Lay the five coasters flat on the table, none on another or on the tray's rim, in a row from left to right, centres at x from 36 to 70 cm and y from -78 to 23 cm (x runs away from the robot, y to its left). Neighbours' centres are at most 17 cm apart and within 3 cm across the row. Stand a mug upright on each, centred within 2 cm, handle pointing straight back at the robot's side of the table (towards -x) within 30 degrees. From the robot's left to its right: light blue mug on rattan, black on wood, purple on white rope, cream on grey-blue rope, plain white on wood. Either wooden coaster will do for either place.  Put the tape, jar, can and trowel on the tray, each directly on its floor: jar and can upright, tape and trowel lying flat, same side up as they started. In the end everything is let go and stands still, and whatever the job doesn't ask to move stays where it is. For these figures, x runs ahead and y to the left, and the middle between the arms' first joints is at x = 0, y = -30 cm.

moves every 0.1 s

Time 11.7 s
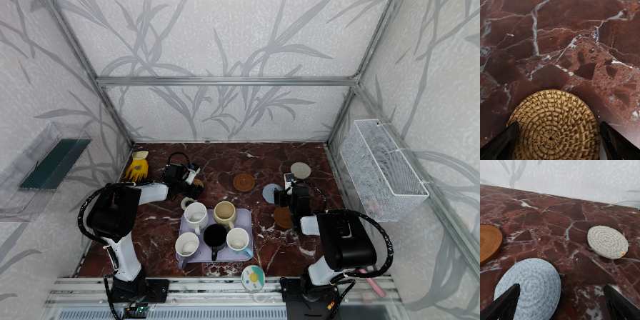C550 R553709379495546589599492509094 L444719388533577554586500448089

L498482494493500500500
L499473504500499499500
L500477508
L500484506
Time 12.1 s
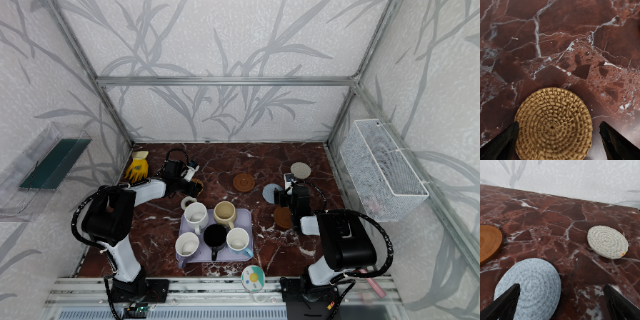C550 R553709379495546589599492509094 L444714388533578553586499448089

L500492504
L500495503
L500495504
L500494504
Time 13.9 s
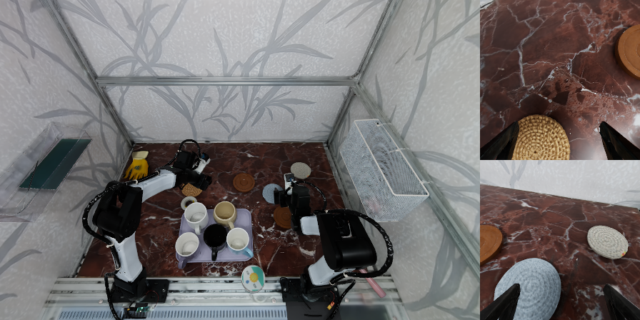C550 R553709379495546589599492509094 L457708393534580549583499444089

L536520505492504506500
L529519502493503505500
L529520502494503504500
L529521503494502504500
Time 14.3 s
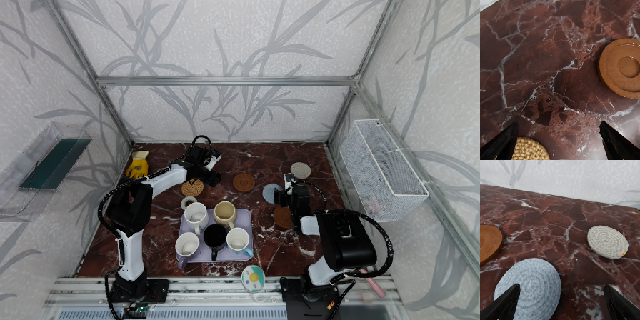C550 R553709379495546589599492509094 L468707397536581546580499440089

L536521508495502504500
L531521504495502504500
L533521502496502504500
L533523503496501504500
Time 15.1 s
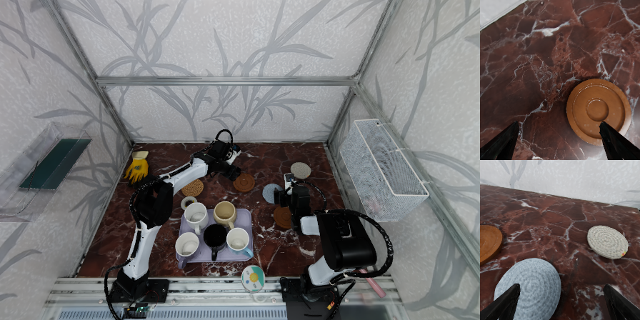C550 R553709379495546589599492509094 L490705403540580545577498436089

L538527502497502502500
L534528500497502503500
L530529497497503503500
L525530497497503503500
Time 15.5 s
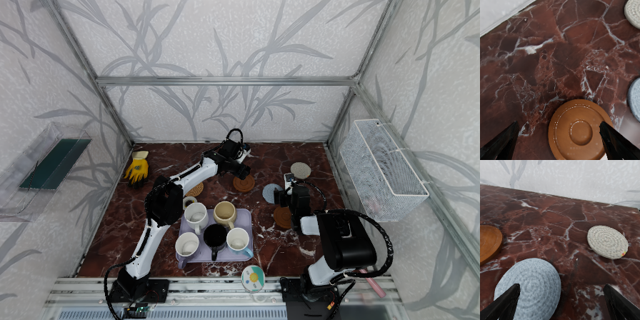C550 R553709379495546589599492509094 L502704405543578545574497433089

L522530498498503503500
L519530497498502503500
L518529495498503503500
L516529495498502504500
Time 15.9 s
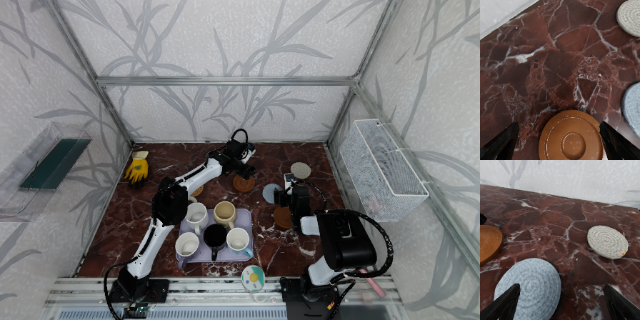C550 R553709379495546589599492509094 L508705406546576545573497431089

L514528496498502503500
L513528496498502504500
L512529496498502504500
L512529496498502504500
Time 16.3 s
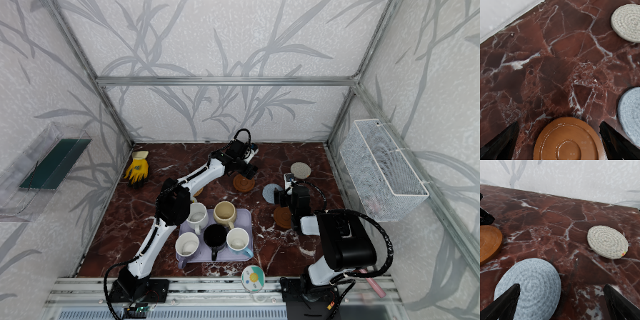C550 R553709379495546589599492509094 L511705407547575546572498430089

L510530495497502504500
L507530494497502504500
L505530494497501504500
L504530494497501504500
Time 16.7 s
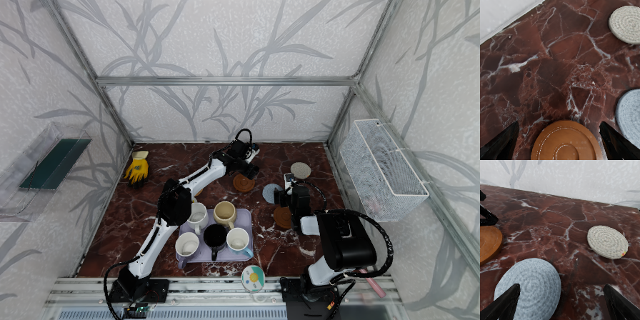C550 R553709379495546589599492509094 L512705407548575546571498430089

L504530494497501504500
L504530494497501504500
L504528495497501504500
L502520497498501503500
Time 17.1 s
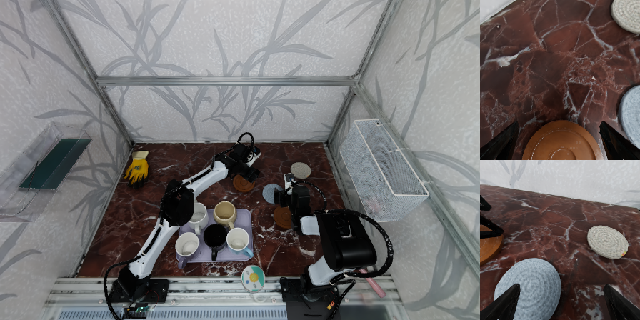C550 R553709379495546589599492509094 L513711405546578543570497429089

L500509500
L499498502
L499493503
L499493502
L499494502
L499494502
L500494502
L500494501
L501494501
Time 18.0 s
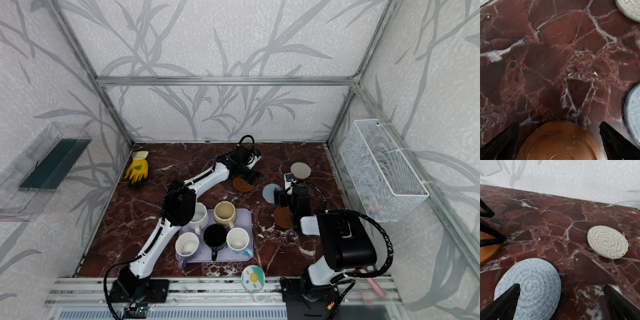C550 R553709379495546589599492509094 L514714404545579542570498429089

L500494501
L500494501
L501499502
L503503503501499500500
L507506508502499499500
L511509513503499498500
L509518511
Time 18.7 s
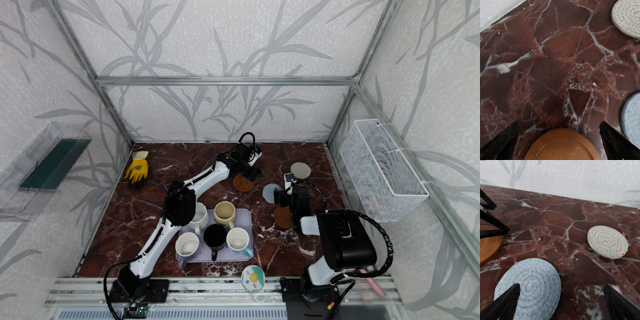C550 R553709379495546589599492509094 L516710408548575546570499429089

L504531504
L498538496496500503500
L497537494495500503500
L495534493496500503500
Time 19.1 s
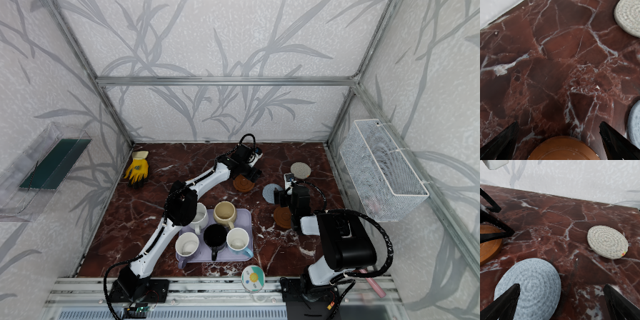C550 R553709379495546589599492509094 L516713408547575546570499429089

L495528494497500502500
L493523493498499502500
L492512495
L492501494502499500500
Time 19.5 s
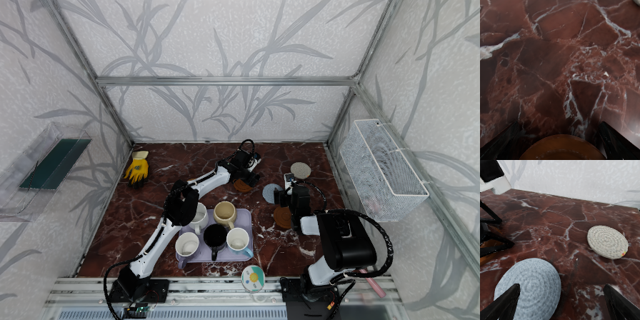C550 R553709379495546589599492509094 L514721406546577544570499429089

L490498491
L487498486501500500500
L485498486500501499500
L480498486
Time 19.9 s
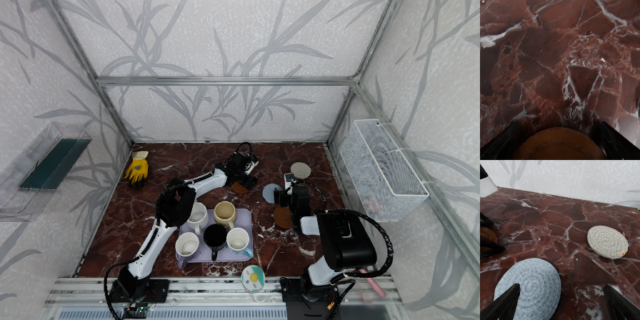C550 R553709379495546589599492509094 L511720402546576545570500429089

L476499487
L468499489
L461500491
L456501490
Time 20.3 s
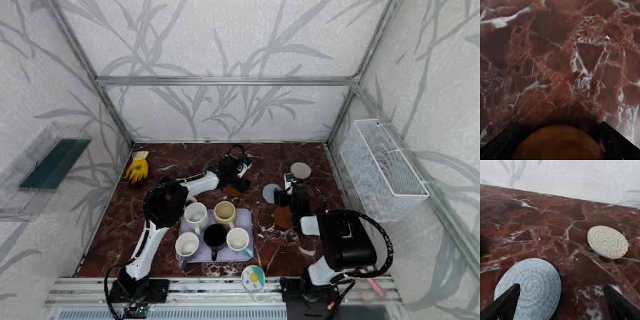C550 R553709379495546589599492509094 L503720398546576545570500429089

L455501489
L469502491
L473503491499502500500
L475503490
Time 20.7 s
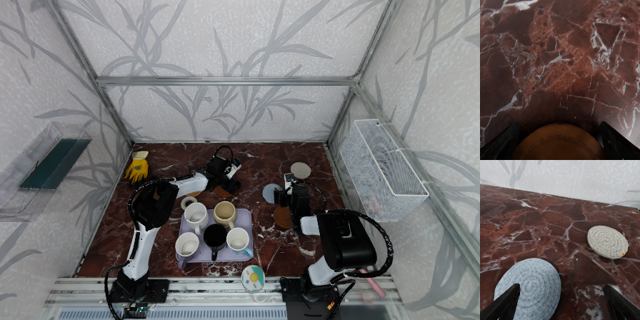C550 R553709379495546589599492509094 L490720396546576546571500429089

L471505488498501502500
L469506490498500503500
L479506494498500503500
L487507494
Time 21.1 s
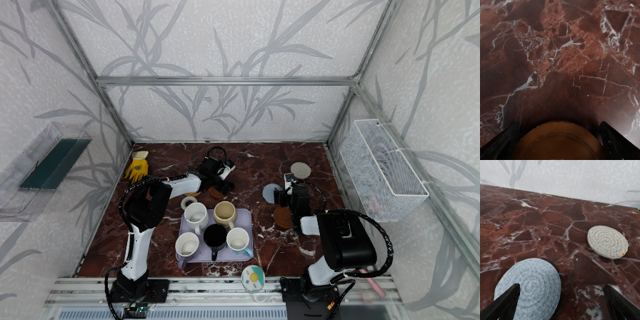C550 R553709379495546589599492509094 L483719395545576546571501429089

L493508489493501502500
L494509483489502502500
L494498486490502501500
L495487490492501501500
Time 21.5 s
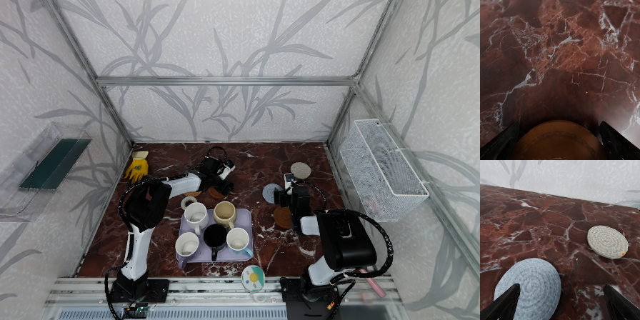C550 R553709379495546589599492509094 L483719394545578543570499429089

L497479496496500499500
L499472503501500498500
L500476504502500497500
L499483503
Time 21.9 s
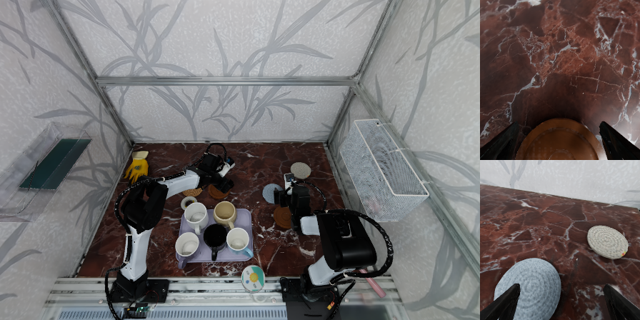C550 R553709379495546589599492509094 L483714394545578544570500429089

L498491500
L498494499
L498494499
L498495499
L499494500
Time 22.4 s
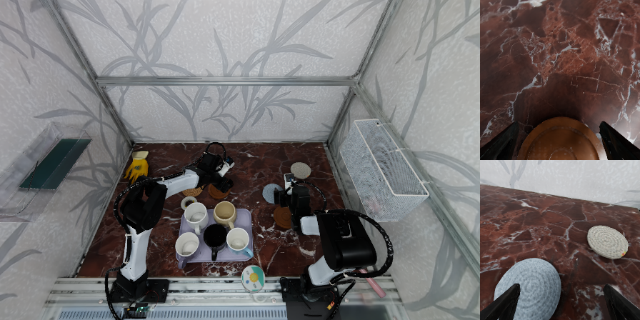C550 R553709379495546589599492509094 L482714394545578543570499429089

L500494500
L501495500
L501498500
hold
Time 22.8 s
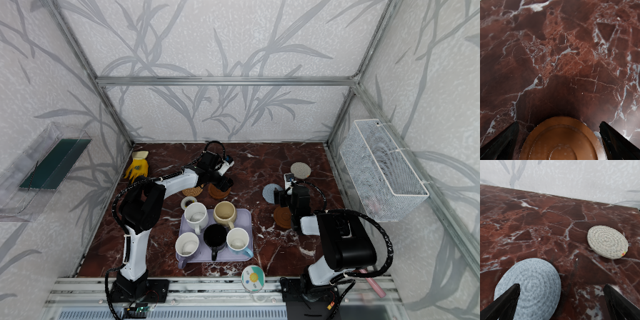C550 R553709379495546589599492509094 L482712394546577543570498428089

hold
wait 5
R502510492493502500500 L490502491496498503500
R504519484486505501500 L479503483492496505500
R503521479482506503500 L467499476490494506500
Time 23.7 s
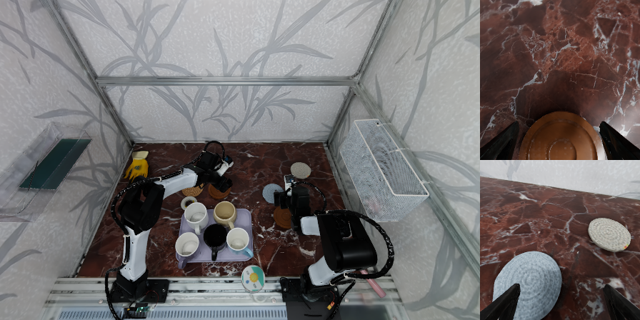C550 R553712377496550586599493509094 L481712393545579542570497429089

R503516477482508505500 L459496471490492506500
R500511479484508506500 L459498470490492506500
R497508481485508506500 L459500469489492507491
R497506482485509506500 L460502468489492507491
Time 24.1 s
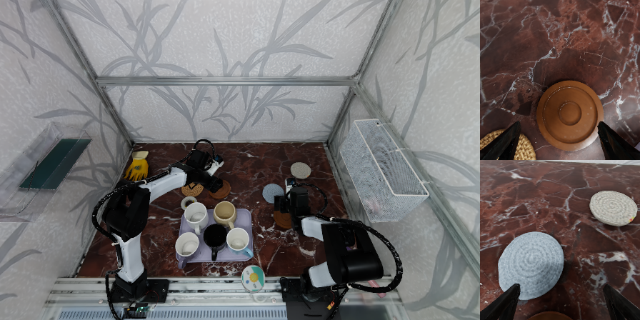C550 R553716370498564576600500502094 L469706387539583539576495435083

R497505482485509506500 L457502465488491507486
R499503485488508505500 L465504470490492506490
R499502485488508505500 L465502471490492506494
R498501485487509505500 L464502470490492506500
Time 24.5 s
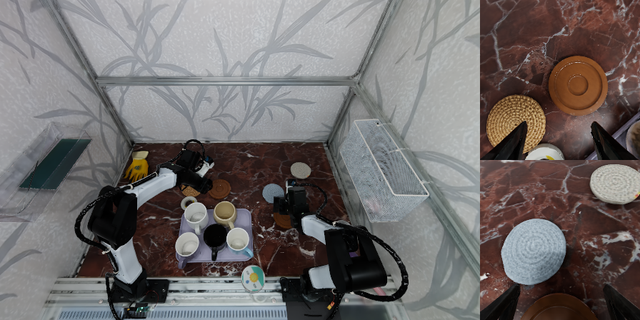C550 R552718365499573568600506495094 L459703381534587536580494441071

R497499485486510506500 L458501466488491507500
R497497489490508504500 L465503471490493506500
R498498487489508504491 L466501471491493506500
R497499485487509505491 L465502468490493506500
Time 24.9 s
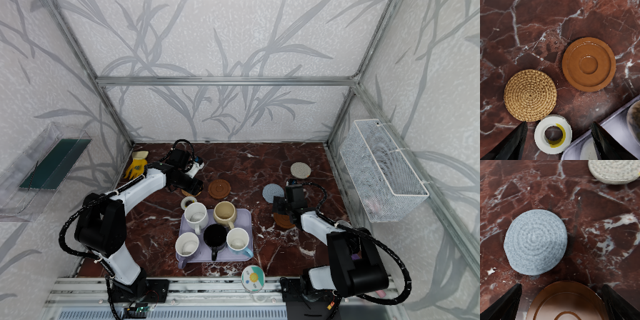C550 R551718361499580559599510487088 L449699375529589534585493447071

R496497485486510506494 L459500465489491506500
R496496488490508504500 L468502472491493506500
R495498486489507504500 L468502472491493506500
R495500484487508505500 L467503470490493506500
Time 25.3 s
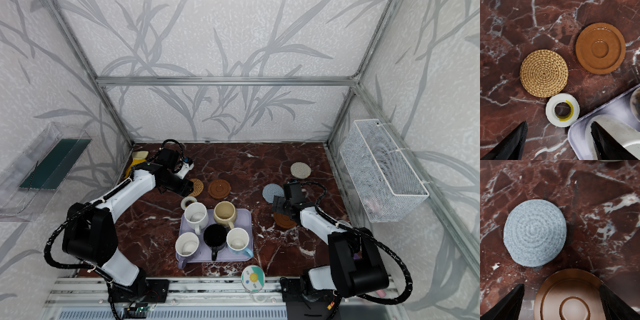C550 R549717358499586551597513478084 L439695370524591533588494454071

R494497485486509505500 L459502466489491506500
R494498488489507504500 L468503472491493506500
R494501485487508504500 L469502471491494506500
R495504481484509504500 L468503469490494506500
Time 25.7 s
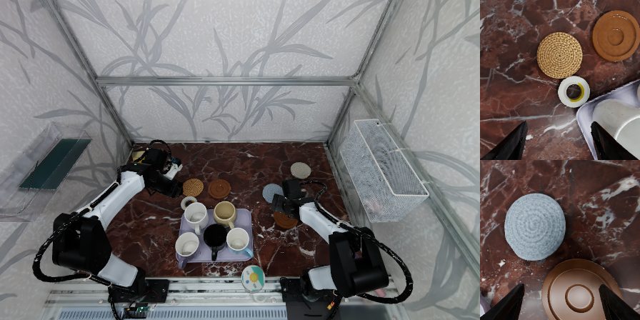C550 R548716356499590543594515470084 L429691365519593531592494462071

R494503481483510504500 L461500466490493506500
R493501481483511504500 L458497466491492506500
R493502479483512504500 L459495466492493505500
R494502479483512503500 L464498468491494505500
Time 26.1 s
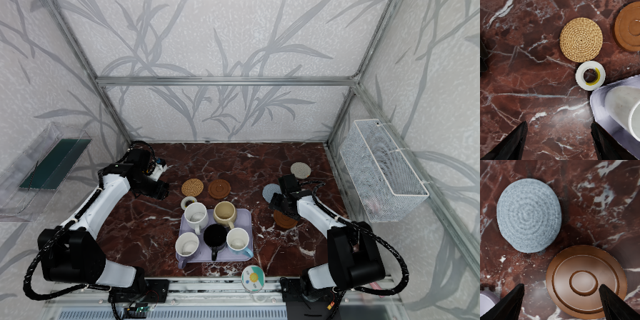C550 R545715352498595531589515458084 L416686359513594531596496472071

R493502476481514503500 L476504475492497504500
R492502473480516502500 L490508482492500503500
R491503468479517502500 L497509488494501502500
R492505465480516501500 L498509490494501502500
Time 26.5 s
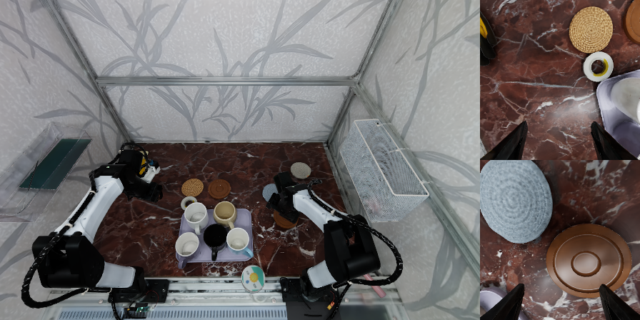C550 R542715347498599517582511444084 L412685356511595529597497475071

R494505466481514500500 L498509491495501502500
R496503474486510499500 L498509492495501502500
R497502479488509498500 L498508493496501502500
R497501481490508498500 L499508494496500501500
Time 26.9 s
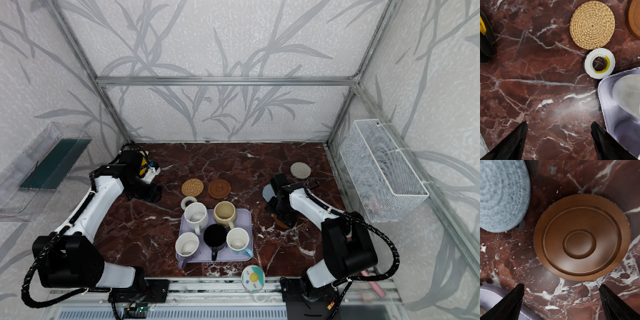C550 R540716342498600507576506435084 L412685355510596527597498474071

R497502482491507498500 L500507496497500501500
R497502482491506498500 L500505498
R498502482492506498500 L501503500
R498502482491506497500 L501502500
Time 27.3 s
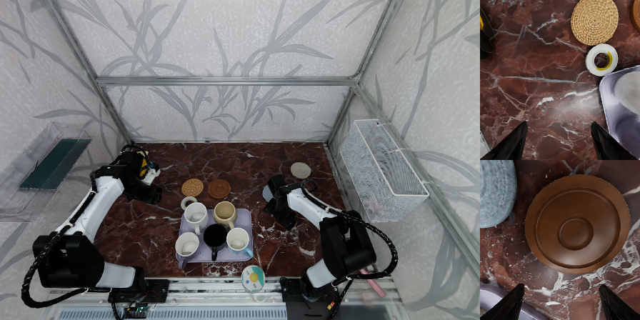C550 R538716339499600503572503431084 L412686354509596525597498474071

R499502483492505497500 L501502500
R500502485493504497500
R501501488494503498500
R502500490494501498500
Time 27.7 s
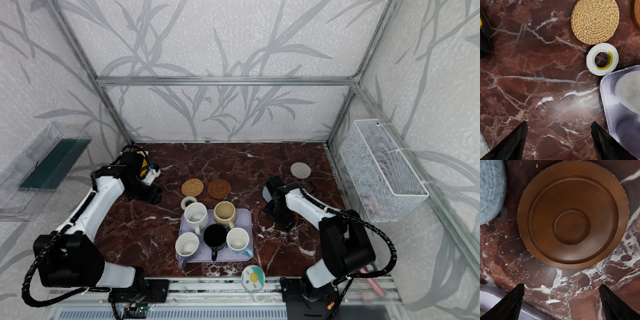C550 R537717337499600500569501428084 L412687354509597525597498474071

R502500490495500498500
R502500490495500498500
R502500491495500498500
R502500492496500498500
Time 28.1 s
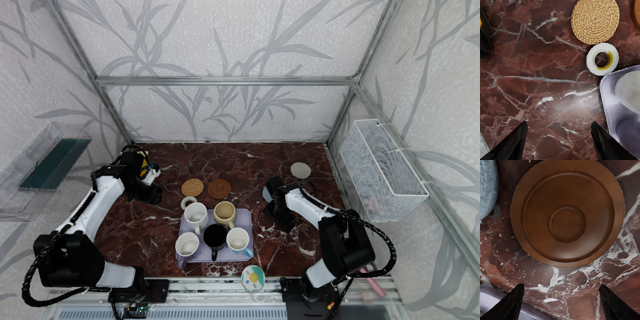C550 R538717336500600498569499428084 L412687354509597525597498474071

R501500495497500499500
R500500497
R500499499
hold
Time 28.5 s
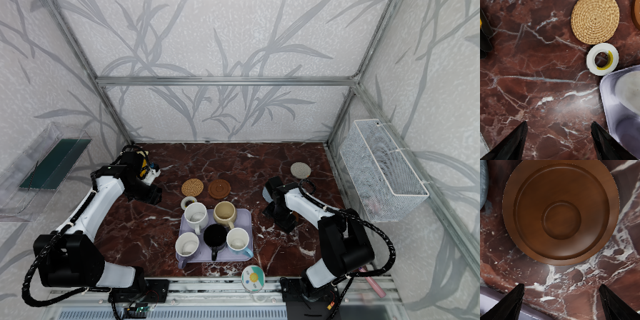C550 R538717335501600495569496428084 L412687354509597525597498474071

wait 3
R496506506503500501500
R493512511505500502500
R494518511505500501500
R498522506
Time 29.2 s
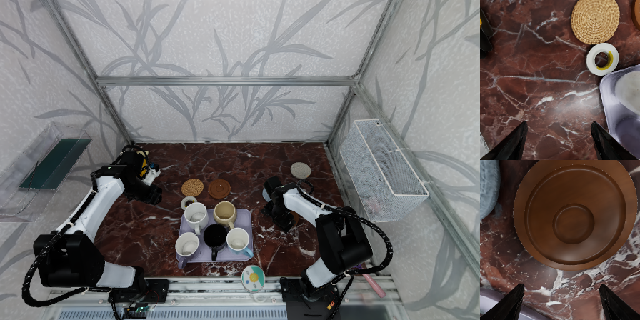C550 R536719337499600498569499428084 L412687354509597525597498474071

R503520502500500500500
R507516501
R511511502498500498500
R515508500497500497500
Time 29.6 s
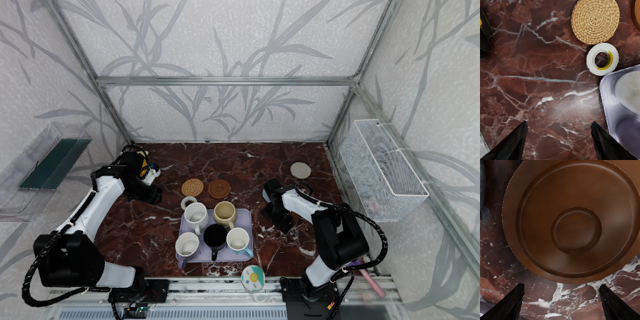C550 R537723337500600497569498428084 L412687354509597525597498474071

R518507502497500497500
R519504505497499497500
R520502510499499498500
R521501514
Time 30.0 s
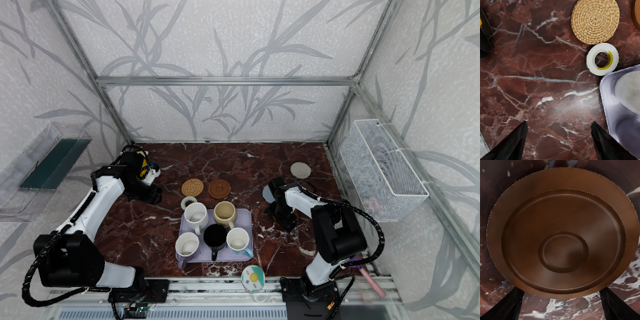C550 R542724339501600494568495427084 L412687354509597525597498474071

R525500516501498500500
R528501516
R529501518500497501500
R528501520500496501500
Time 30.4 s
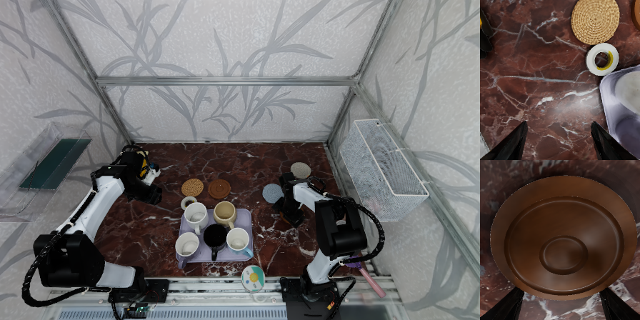C550 R550724345500600495567496426084 L412687354509597525597498474071

R527501521499493501500
R526500521499490501500
R525501521498483500500
R525501522498476500500
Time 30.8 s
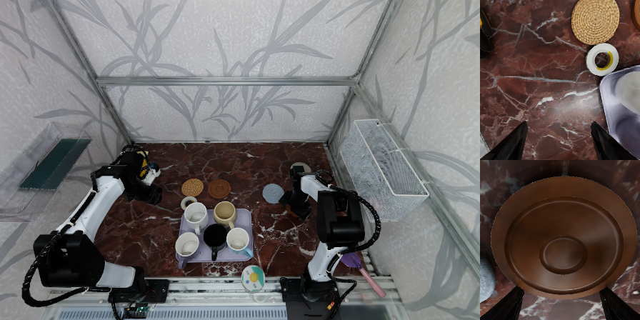C550 R558724352499600495572497431084 L412687354509597525597498474071

R524501523498472499500
R525501523498469499500
R523501522499470499500
R523501521499471499500
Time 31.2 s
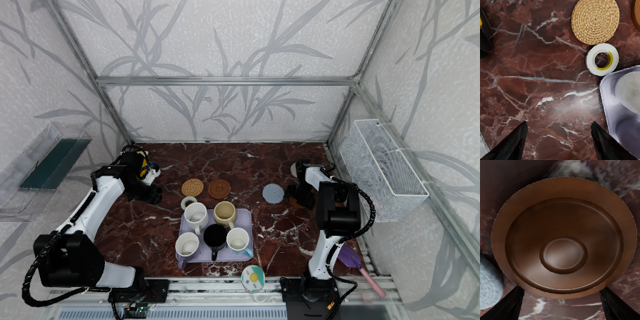C550 R565723361500600495588498452084 L412687354509597525597498474071

R520502521500475499500
R517502522502478499500
R512502514502484499500
R508502506501490498500
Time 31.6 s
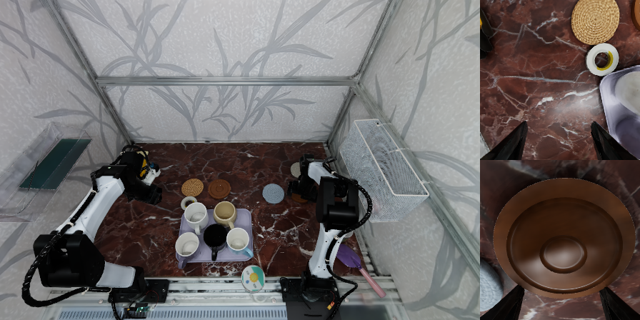C550 R569723367500600497595499469084 L412687354509597525597498474071

R505500494498494499500
R503498485496497499500
R503499486497498499500
R503491483497499499500
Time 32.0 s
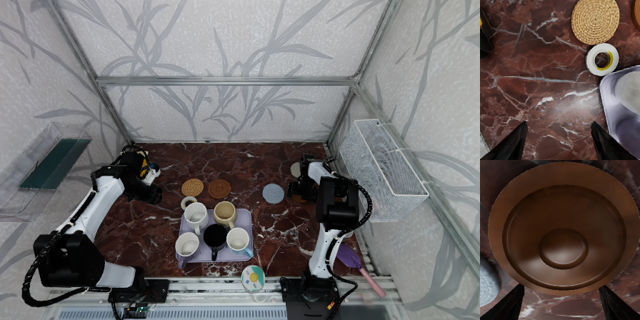C550 R569724365500600494596498471084 L412687354509597525597498474071

R503482481
R503476487501499499500
R503475495505499499500
R504484498504499499500
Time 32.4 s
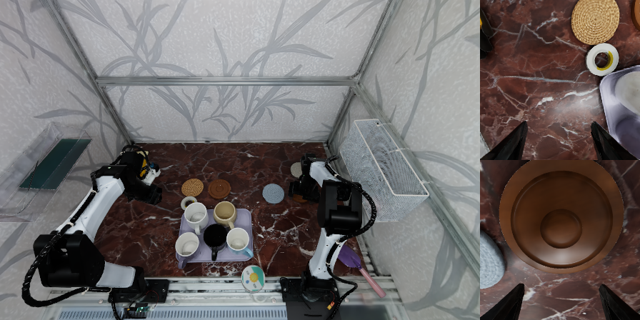C550 R569719363500600495596498471084 L412687354509597525597498474071

R504492498
R504496497
R504496497
R504496497
R503496497
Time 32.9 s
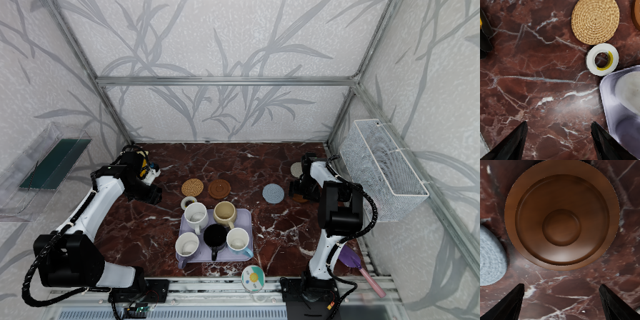C550 R569717363501600496596498472084 L412687354509597525597498474071

R502497498
R502499498
R501501498
R501502499
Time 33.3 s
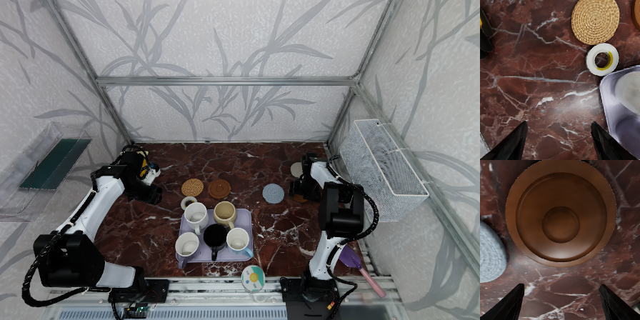C550 R569716362501600497596498473084 L412687354509597525597498474071

hold
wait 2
R507498508501503496500
R513496514502506492500
R517493528505509489500
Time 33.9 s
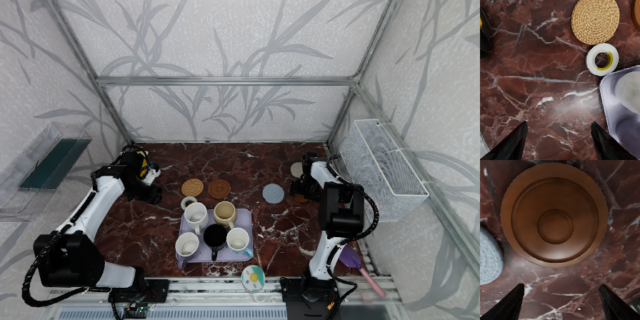C550 R571715364505600498596494471084 L412687354509597525597498474071

R518492540508512488500
R515497540507513490500
R515501540508515489500
R516501542509518488500
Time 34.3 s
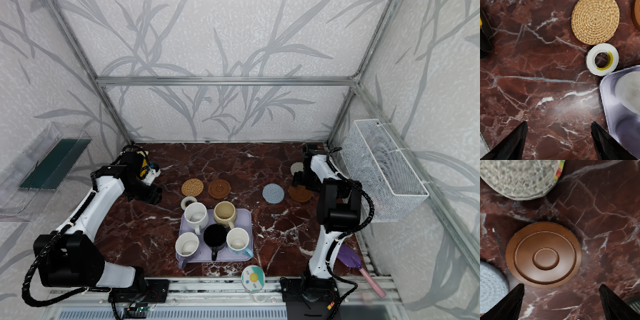C550 R577712375516599504590487459084 L412687354509597525597498474071

R513501534508515490500
R512501538511517490500
R512502540513518489500
R512503550516520488500
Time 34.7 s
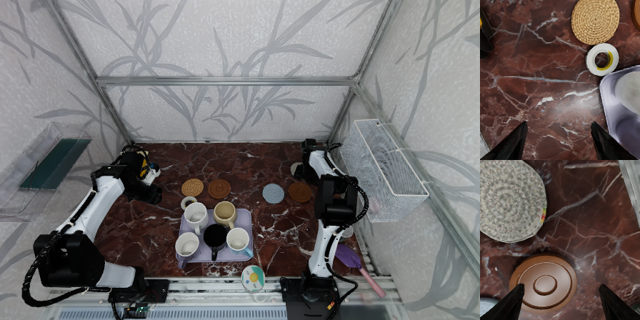C550 R582712384527596510581483444084 L412687354509597525597498474071

R512503555518521488500
R508504542515516492500
R509504541515516492500
R511503543516517492500
